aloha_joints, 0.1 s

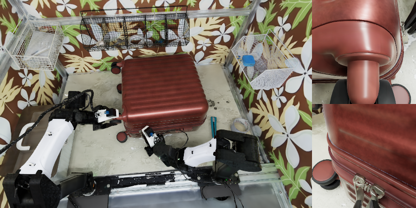R joints 72 90 25 44 35 12, 197 30 115, 76 58 -31, 61 -80 0, 7. L joints -6 70 57 -50 42 79, 259 165 196, 25 -69 -68, -95 -4 -30, 46. Camera -112 -14 888, 53 -3 -85, -7 -100 -2
[-0.109, 1.227, 0.991, -0.874, 0.733, 1.371, 0.51, 1.263, 1.576, 0.442, 0.768, 0.609, 0.205, 0.08]

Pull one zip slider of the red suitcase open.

[-0.109, 1.226, 0.991, -0.875, 0.733, 1.371, 0.02, 1.261, 1.509, 0.395, 0.693, 0.645, 0.230, 0.03]
